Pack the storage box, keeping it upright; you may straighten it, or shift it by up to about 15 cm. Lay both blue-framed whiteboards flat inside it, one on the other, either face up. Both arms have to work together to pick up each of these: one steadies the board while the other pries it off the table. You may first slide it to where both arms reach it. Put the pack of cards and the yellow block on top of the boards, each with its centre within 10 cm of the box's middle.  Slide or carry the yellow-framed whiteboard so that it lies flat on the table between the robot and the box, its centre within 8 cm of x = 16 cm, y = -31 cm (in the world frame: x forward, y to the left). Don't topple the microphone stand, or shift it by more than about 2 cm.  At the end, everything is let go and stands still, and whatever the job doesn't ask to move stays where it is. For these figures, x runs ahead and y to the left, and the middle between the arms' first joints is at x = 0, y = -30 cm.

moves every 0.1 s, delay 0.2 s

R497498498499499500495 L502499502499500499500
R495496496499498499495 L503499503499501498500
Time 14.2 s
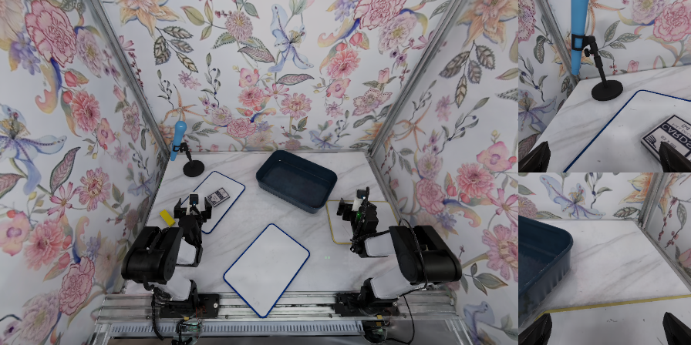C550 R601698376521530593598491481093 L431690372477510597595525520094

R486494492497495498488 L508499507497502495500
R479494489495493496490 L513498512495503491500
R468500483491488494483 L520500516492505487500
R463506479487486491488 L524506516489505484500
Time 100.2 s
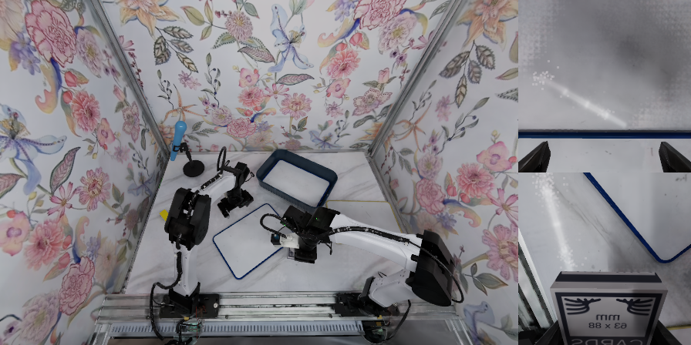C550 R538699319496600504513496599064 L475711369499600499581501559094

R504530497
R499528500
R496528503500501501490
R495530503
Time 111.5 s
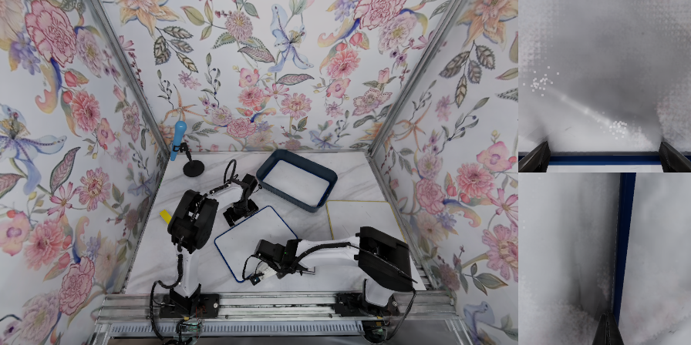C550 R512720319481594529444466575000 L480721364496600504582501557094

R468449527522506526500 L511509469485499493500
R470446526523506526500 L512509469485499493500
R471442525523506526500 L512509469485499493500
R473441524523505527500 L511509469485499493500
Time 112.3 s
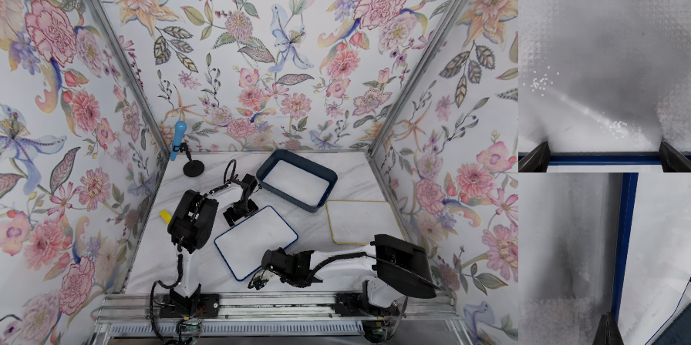C550 R512715319467581548449442564005 L480721364496600504582501558094

R479444521522505526500 L512509469485500493500
R482449518522505524508 L512509469485500493500
R484451517521505524508 L512509468485500493500
R484454517521505523513 L512509468485500493500
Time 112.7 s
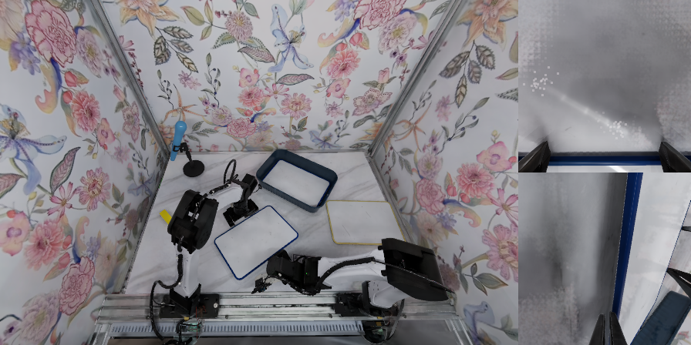C550 R512712319460572557454430555009 L480721364496600504582501558094

R484455518520505523509 L512509469485500493500
R484454519520505524513 L512509469485500493500
R484453520520506525509 L512509469486500493500
R483453521521506525512 L512509468485500493500
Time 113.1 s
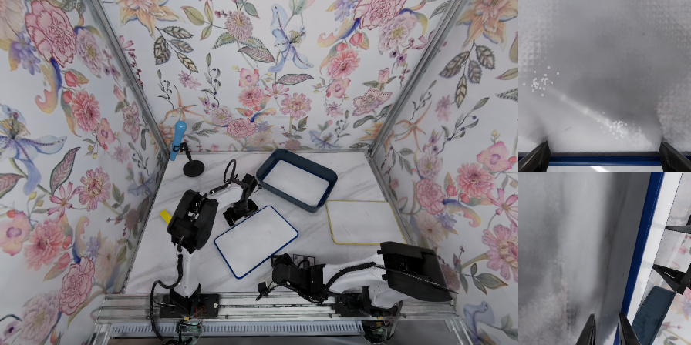C550 R513712319454562564456422545024 L480721364496600504582501558094

R483452523521507525508 L512509468485500493500
R482451524520507525509 L512509468485500493500
R480448525519507527506 L512509467485501494500
R479446525518506528505 L513509466485502494500
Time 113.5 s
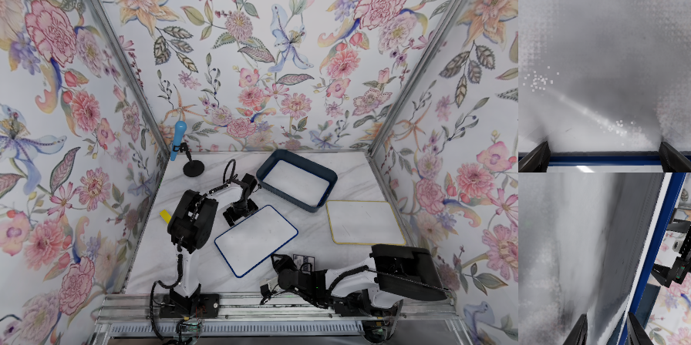C550 R513712321451551571460415533036 L479720365496600505581500559094

R479446523517505528500 L514509464484502493500
R479446522516505527500 L515509462483502493500
R478447521514504526500 L516509460482502492500
R480450519513503525500 L517510459482502492500
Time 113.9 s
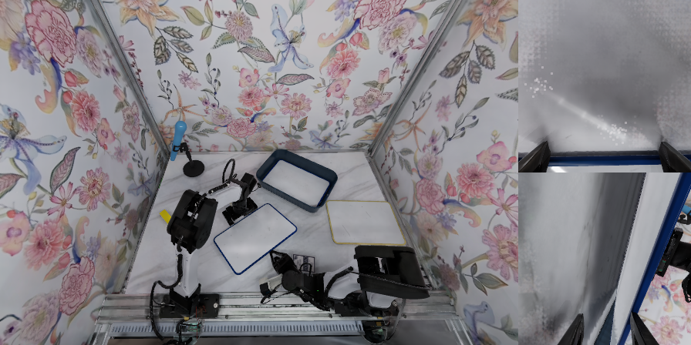C550 R512709323448538576466409523039 L478720367495600508581500559094

R483455516512502522500 L517510458481501491500
R488462511508502518500 L516508463484500493500
R492468506504501514500 L515506468486500493500
R494472503502500511500 L513505472488500494500
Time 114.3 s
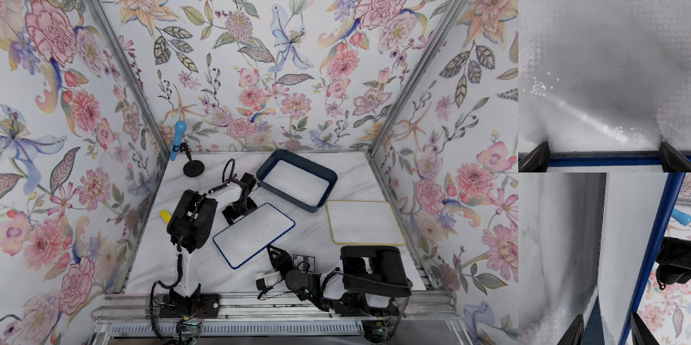C550 R509702326445522581480403513039 L478720367494599509581500558094

R495473501501500510500 L512505475490499495500
R495473500501500510500 L512504476490499495500
R494473500501500511500 L510504479490499495500
R494473501501499512500 L506504483491499495500
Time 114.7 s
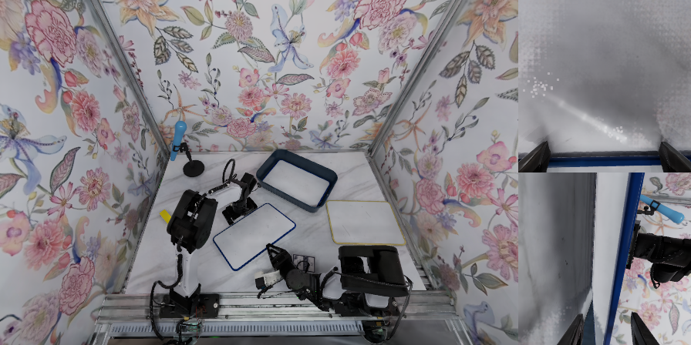C550 R508701326445522580480403513039 L479720367495600508581500558094

R493472502501499512500 L504504486491499495500
R492471501501499513500 L502504488491499495500
R492471501502499513500 L502504488491499495500
R492471501502499513500 L503504488491500496500
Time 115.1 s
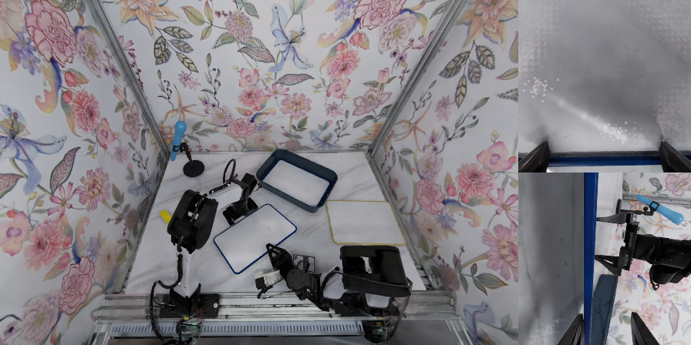C550 R508701326444522580480403513039 L479720367495600508581499559094

R492471501502499513500 L504504488492500496500
R492472501501499513500 L503504488492500497500
R493473501501499512500 L502504488492500497500
R494475501501500511500 L503504488492500497500
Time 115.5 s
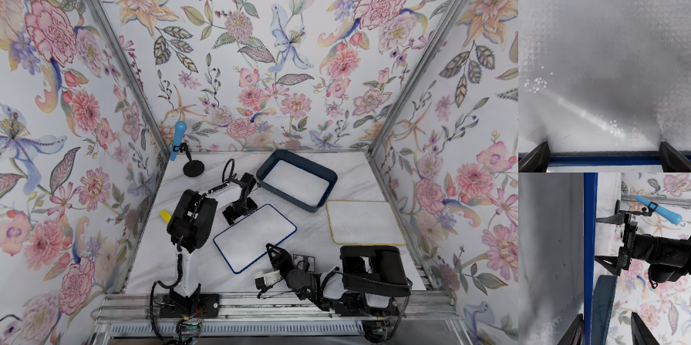C550 R508700326444520580482402512039 L479720367496600507581499559094

R495480501501500509500 L502504489493500498500
R497488502500501506500 L501504490495500499500
R498495501 L500504492496500499500
R498498501 L499504493497500500500
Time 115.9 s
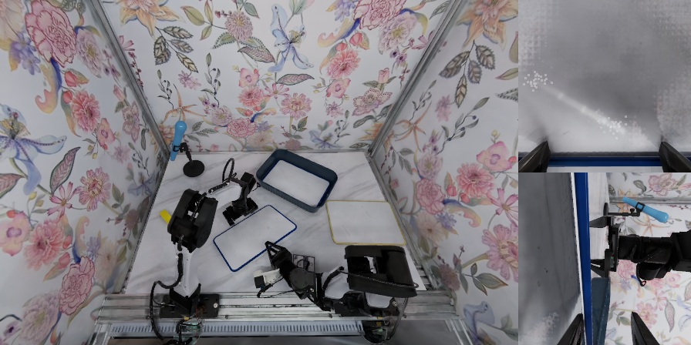C550 R506694326441514580491401511039 L480720365499600503581499559094

L499504493497500500500
L499504493
L499504493
R501502501 L499504493
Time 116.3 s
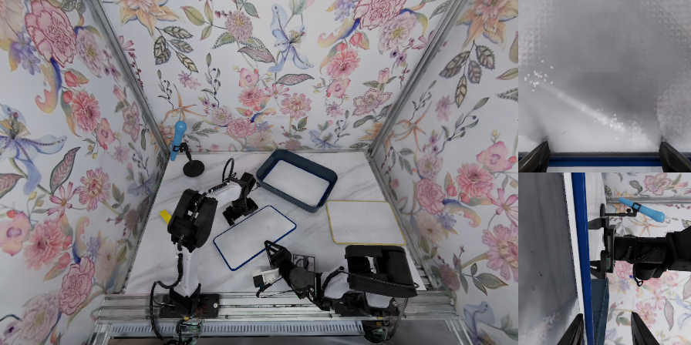C550 R506693326441514580492401511039 L480720365499600503581499559094

R501502501 L499504494
R501502501 L499504494
R501502501 L499504494
R501502501 L499504494
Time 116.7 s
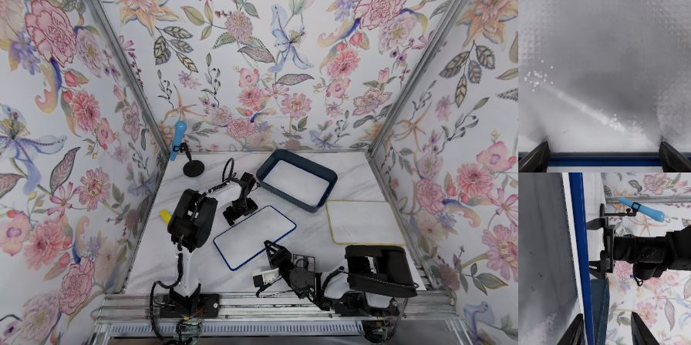C550 R506693326441513580493401512039 L480720365499600503581499559094

R501502501 L499504494
R499503504495500494500 L499504494
R496505507490500491500 L499504494
R495508508486499488489 L499504494
R494517505483498486489 L499504494
R498531499480497481477 L499504494
R502537494479496479483 L499504494
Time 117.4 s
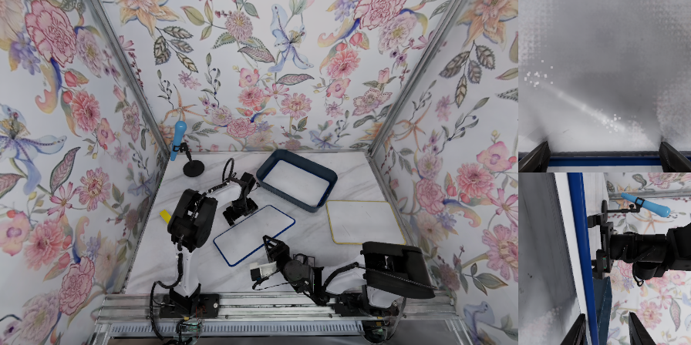C550 R503690330444525579489403522026 L480720365499600502581499559094

R506533491484496483478 L499504494
R507527491489497488487 L499504494
R505518493493498494492 L499504494
R500504497498499499495 L499504494
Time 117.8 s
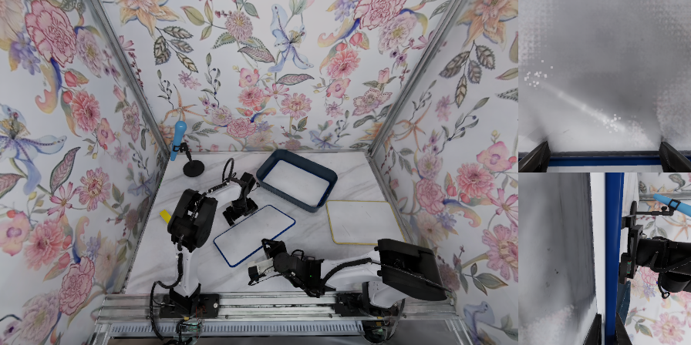C550 R505699329448545573473411536006 L479720365499600502581499559094

R500503498499499499495 L498503495
R500503498499499499495 L498501496
R500503498 L496496498
R500503498 L495490500
R500503498 L491479500
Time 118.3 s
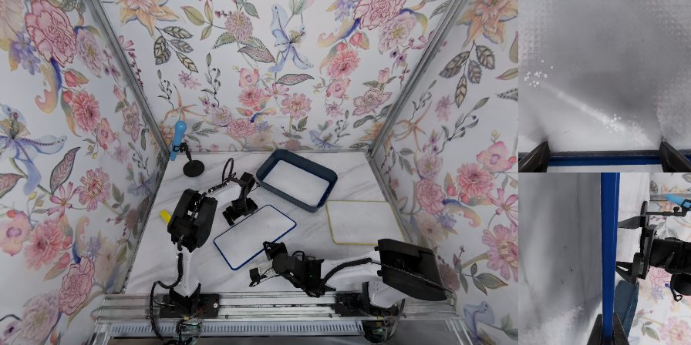C550 R505699329448545573473411536006 L479720365500600502581499559094

R500503498 L488468500
R500500497500499500495 L479459499503500502496
R501498496502499501495 L471452501508500502495
R501497496 L472453506512500503500
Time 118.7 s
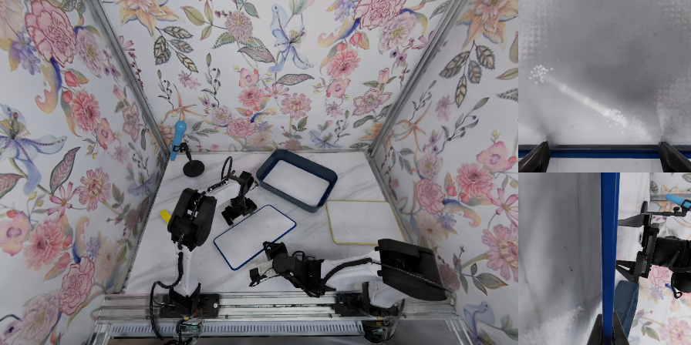C550 R505699329448545573473411536006 L477718362502600493580503560091

R502491497504500503495 L465456510516501503494
R503485497506500504495 L459463512518501505495
R503481497507501505495 L455468513519501506500
R501473502508503506495 L451470521522500507495
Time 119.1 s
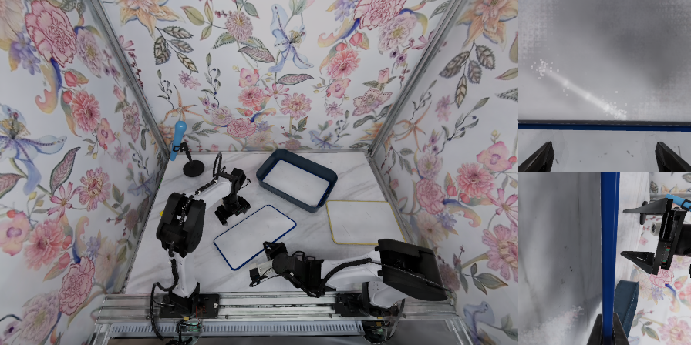C550 R505698328447545572473411536006 L469711358503600495579501561085

R499467508508506507495 L450471528525501508495
R498463511509507507495 L447473531526500510500
R496458518507510506495 L445474534526500511500
R495455523505512505495 L445474536526500513500
